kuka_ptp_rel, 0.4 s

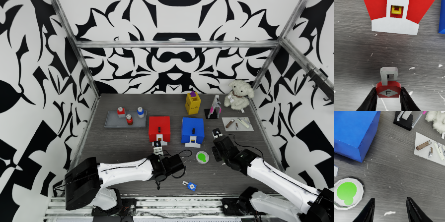R joints 35 59 36 -34 28 8, 257 -219 117, 67 -10 -74, 21 -92 32, 44. L joints -66 82 49 -43 -34 -70, 190 98 83, 57 5 -82, 12 -99 2, 31. Camera -128 72 892, 63 -1 -78, -1 -100 1

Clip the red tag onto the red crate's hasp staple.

R: GRIP(43.5)
L: PTP_REL {A1 1.32, A2 -3.59, A3 -9.41, A4 19.98, A5 -12.66, A6 13.50}
L: GRIP(26.4)
